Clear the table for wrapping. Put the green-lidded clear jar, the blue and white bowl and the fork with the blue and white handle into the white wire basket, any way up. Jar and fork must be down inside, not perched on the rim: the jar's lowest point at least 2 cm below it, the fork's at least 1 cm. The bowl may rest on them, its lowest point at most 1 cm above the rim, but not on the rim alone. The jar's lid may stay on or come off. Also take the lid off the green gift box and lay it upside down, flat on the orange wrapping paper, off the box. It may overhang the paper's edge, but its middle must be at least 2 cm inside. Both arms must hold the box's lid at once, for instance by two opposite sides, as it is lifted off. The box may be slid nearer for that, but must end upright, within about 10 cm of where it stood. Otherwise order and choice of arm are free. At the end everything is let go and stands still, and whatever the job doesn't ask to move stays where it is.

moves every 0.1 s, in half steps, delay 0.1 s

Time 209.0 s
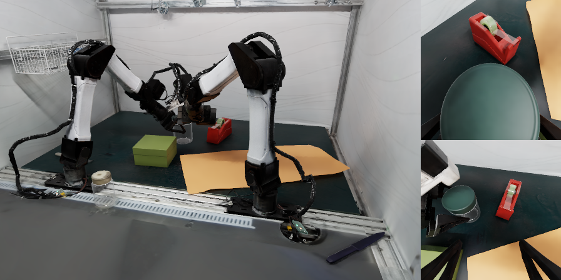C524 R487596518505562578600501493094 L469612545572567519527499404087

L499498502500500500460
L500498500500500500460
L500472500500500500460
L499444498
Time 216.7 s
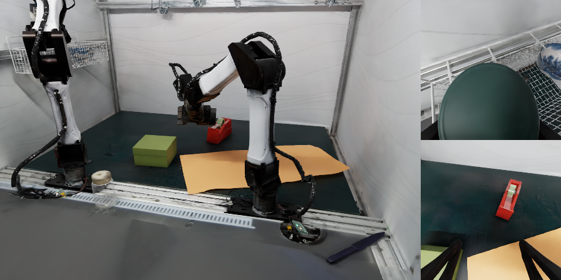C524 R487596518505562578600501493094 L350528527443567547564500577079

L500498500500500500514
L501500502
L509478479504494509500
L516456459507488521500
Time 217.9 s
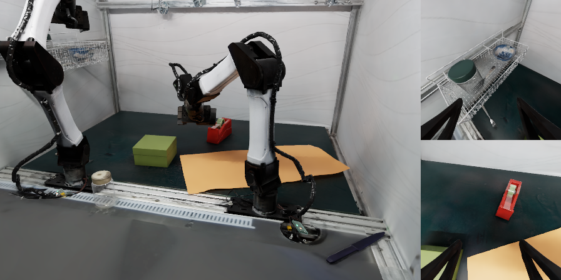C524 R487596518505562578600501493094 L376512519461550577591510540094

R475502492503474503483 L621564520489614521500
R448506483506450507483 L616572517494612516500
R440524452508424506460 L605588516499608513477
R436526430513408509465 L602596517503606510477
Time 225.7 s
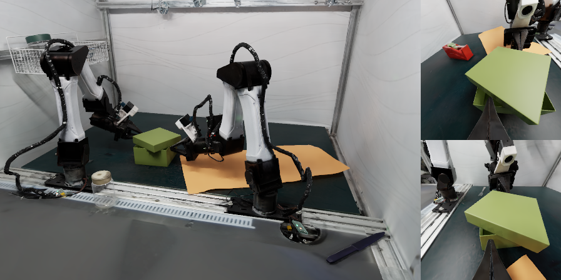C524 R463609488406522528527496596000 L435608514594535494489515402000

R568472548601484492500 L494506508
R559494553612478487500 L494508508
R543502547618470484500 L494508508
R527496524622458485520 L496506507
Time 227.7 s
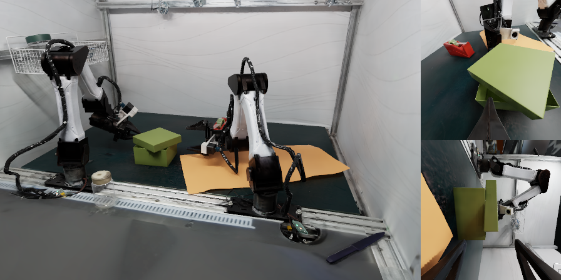C524 R475607503400501495499400499079 L434609515593536496490514402000

R499496498 L503494497
R499494498 L503494497
R500492500 L503496497
R500492500 L503496497
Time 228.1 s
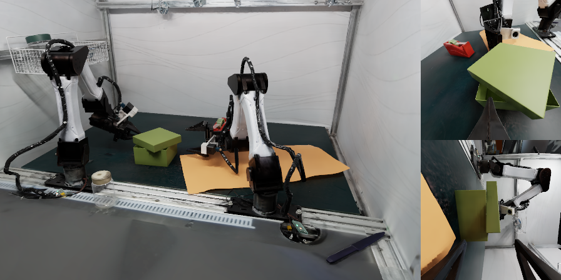C524 R475608502400502495498400502079 L434610515593537496490514402000

R499496502 L501496498
L501496498
L501496498
L503496497
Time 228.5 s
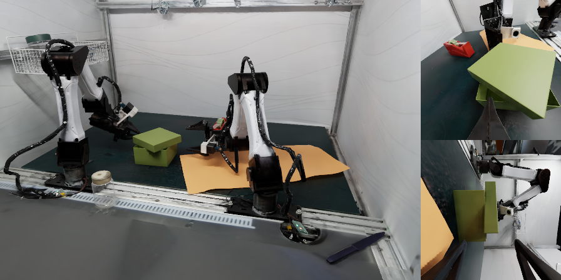C524 R475607502400502494498400501079 L434610515593537496490515402000

L501496498
R488500501 L501496498497500497500
R475500500 L502496499493498498500
R465500499 L504498499491498498500
R459500500 L504500501489496499500
R460500504 L502500501487496499500
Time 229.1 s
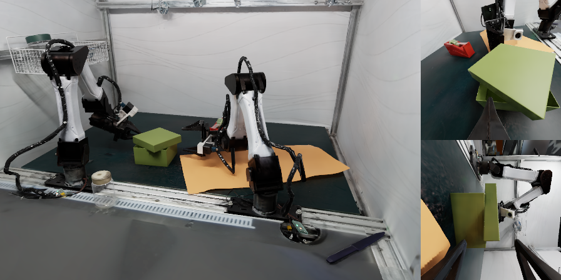C524 R471607501400502493498400501079 L434609515593536496491513401000

R458500507 L503502503487496499500
R474500511 L503502503487496499500
R488502511 L505502503487496499500
R499504513500504500460 L505502503487496499500
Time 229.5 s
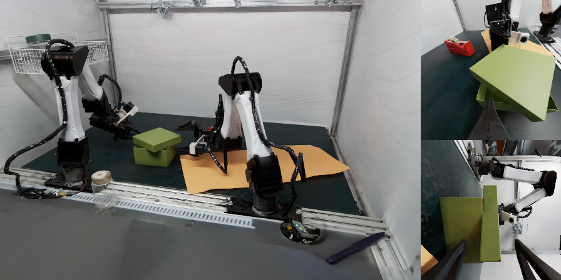C524 R465606500400502493498400500079 L434609515593536496493508401000

R503504512500502500460 L505504505487496499500
R503504510500502500460 L505504505487496499500
R501504510500502500460 L505504503487496499500
R500506506498502501470 L508504500492498500500
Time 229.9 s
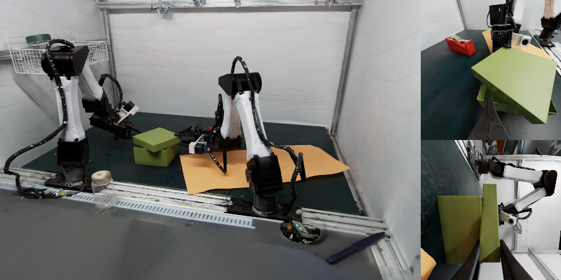C524 R465606501400502493498400499029 L434609516594535496495502400000

R501508504498502501475 L509506496494498500500
R501508502498500501475 L514506490
R500506500498500501475 L517506485
R500502500 L517504485
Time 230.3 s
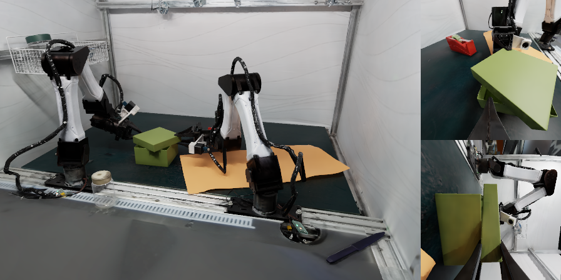C524 R465606501400501494499400499026 L435609516594534497497499400000

R502496499 L513502488
R500486500 L512496491
R500478500 L510490489
R498464501 L508480492
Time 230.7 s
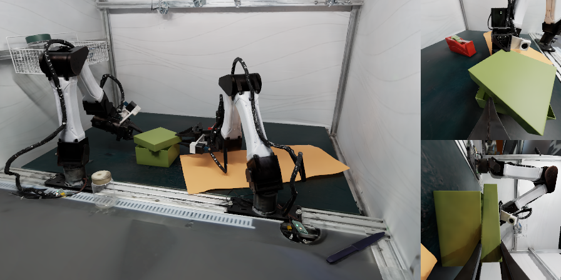C524 R465606501400501493499400500026 L437609515594534498498499400000

R498450499 L506470492
R498440499 L506464492
R498436501 L505458495
R498438501 L493466504
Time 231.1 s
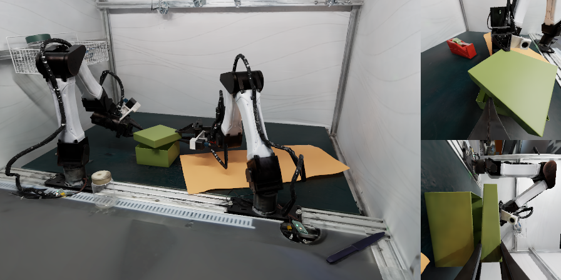C524 R466602501400502493498400502026 L437605515594534498498500400000

R498442499 L483474515
R498454499506502500490 L485486512
R497468497 L487496505
R497480497 L493500498
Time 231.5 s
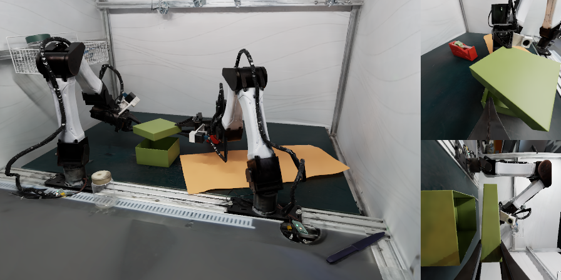C524 R465596502400502494498400502026 L436601516594534496497499400000

R497482497 L496498501
R497480495 L495498505
R497478495507498502490 L496498507
R498480494507498502490 L496500507
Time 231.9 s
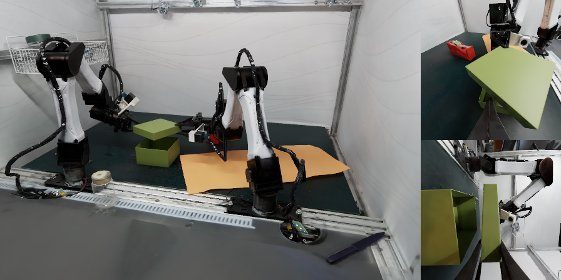C524 R465596502400502495498400503026 L435601515594534495496498400000

R499486496 L498500507
R499490498
R499494498
R499496498
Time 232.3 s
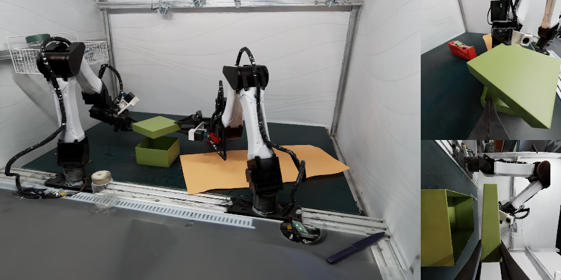C524 R465594502400502495498400501026 L435601516594534496496499400000

hold
hold
hold
hold
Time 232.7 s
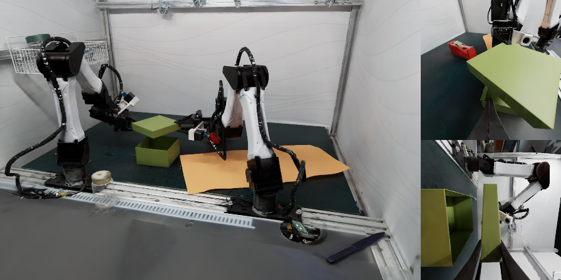C524 R465594502400501495499400500026 L435601516594534496496499400000

hold
R517494502476506496490 L480494501501494502516
R535486507453510494490 L461488502501486502516
R561474503421524492490 L441480503501480502533
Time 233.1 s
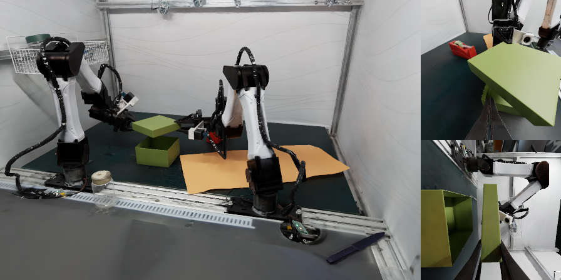C524 R465593502400501495498400503026 L433601517594534498498498400009

R580472504399536491490 L435472498502478501522
R588476498379544494490 L445472494502482501522
R588480498369548497490 L458476490502488501511
R584492497358548504490 L480484487501496502505
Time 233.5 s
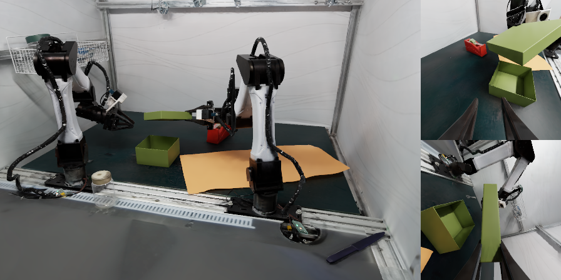C524 R477582501401504510500409541026 L423598519593534510512498401044

R580502496354548509490 L492490486
R572518492348544513490 L501492487
R565528489347542517490 L502494491
R557534487350538520490 L500494494
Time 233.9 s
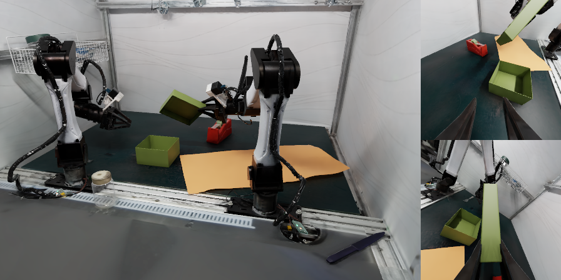C524 R489575500405511528518448584026 L421597518593534511513497401047

R550530487353534524490 L500494494
R547532482358532527490 L500496494
R545536476361530528490 L501498496
R542552462363526531490
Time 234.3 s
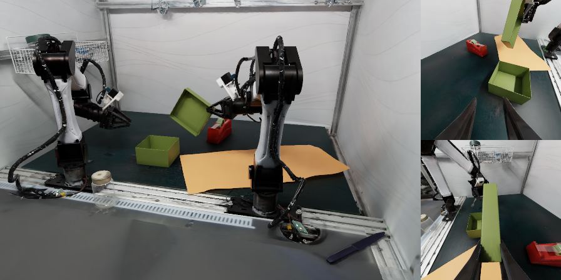C524 R497577499408521533536512592026 L421596518593534512513498401047

R540562455366524533490
R539576444366522535490
R538584440367520539490
R539590444374520539490
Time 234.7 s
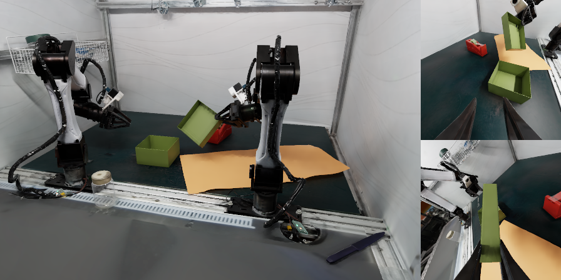C524 R505586494410530532544566561026 L421596517593535511513499401047

R539586451384518540490
R532582463406516537490
R525578471428514531490
R509566473453508525490
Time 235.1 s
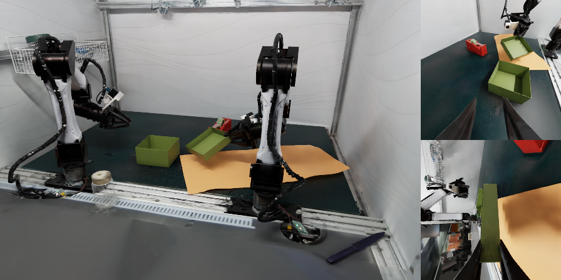C524 R512602489409533526537592510026 L421596517593535511513499401047

R500558475470504520490
R494536479481502515490
R494520483489502513490
R496508486492502510490
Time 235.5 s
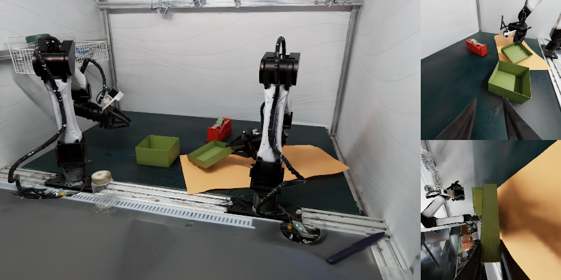C524 R513610487408532523532595496026 L421596517593535511513499401047

R496506486492502510490
R496506486492502510490
R496506486492502510490
R495506489492500510527
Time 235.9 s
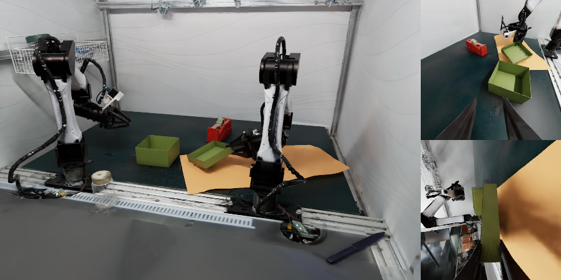C524 R513611487408531524531595496026 L421596517593535511513499401047

R495504489494500508527
R496500493495500505523
R497494497
R500492500
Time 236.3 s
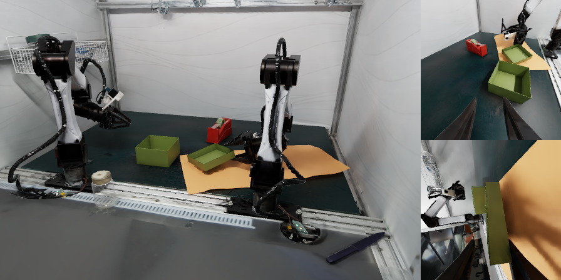C524 R513612486407529523528596493052 L421596517593535511513499401047

R501494502
R504510501498500492500
R507526502498500484500
R516538500496500476500
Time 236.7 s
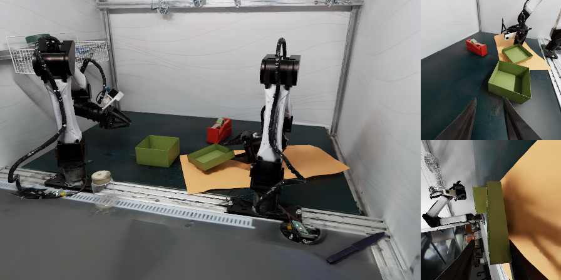C524 R512612486407528523527596492052 L421596517593535511513499401047

R524548496494500469500
R546536492495500472500
R563522488496500478500
R570482484496498478500
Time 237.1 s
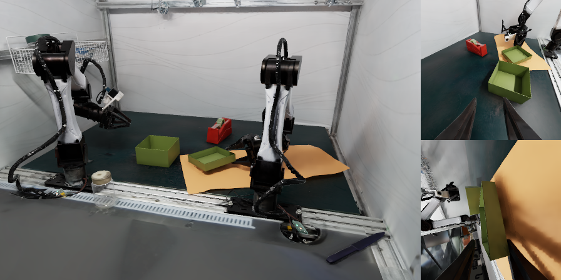C524 R516616485410536524534593490052 L421596517593535511513499401047

R564450477494492479500
R542420472492490477500
R529402470492488475500
R511430470491490480500
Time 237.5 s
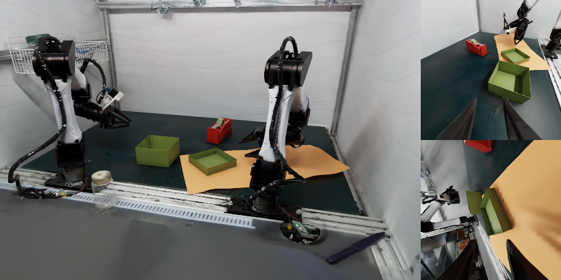C524 R527608486413542526541591490052 L421596517593535511513498401047

R505466472488492487500
R501500473485494491500
R503508481488494493500
R505508486492494492500
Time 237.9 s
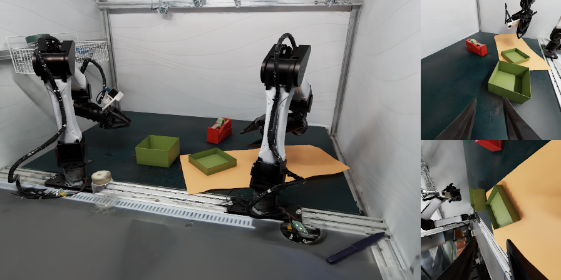C524 R527600484414545524544589489052 L421596517593535511513498401047

R506508490494496491500
R506506492496496493500
R505504497498498494500
hold
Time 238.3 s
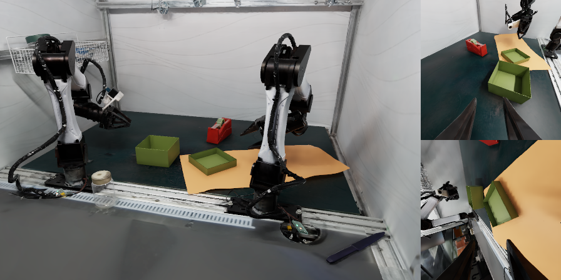C524 R527601482415548521546588488052 L421596517593535511513499401047

hold
hold
R501498504
hold
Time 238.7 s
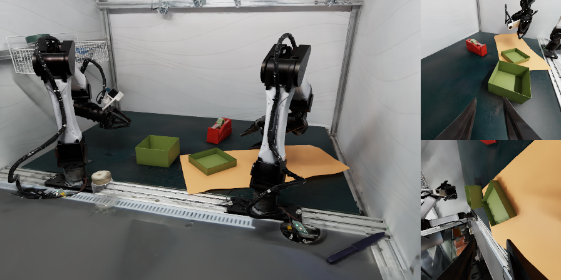C524 R528601482415549520548587487052 L421596517593535511513499401047

hold
hold
hold
hold
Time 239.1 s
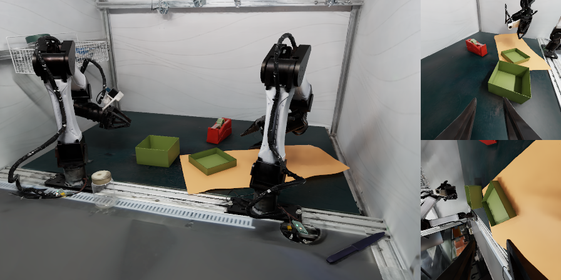C524 R528601482415549520548587488052 L421596517593535511513499401047

hold
hold
hold
hold
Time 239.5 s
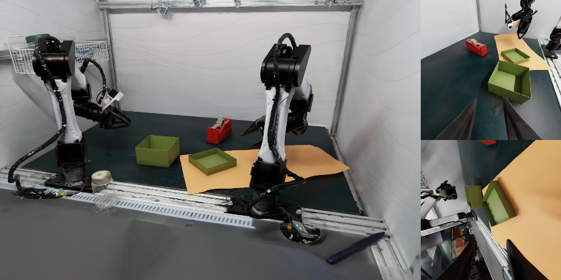C524 R528601482415549520548587488052 L421596517593535511513499401047

hold
hold
hold
hold
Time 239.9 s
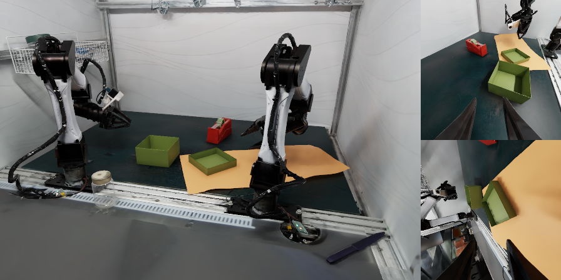C524 R528601482415549520548587487052 L421596517593535511513499401047

done
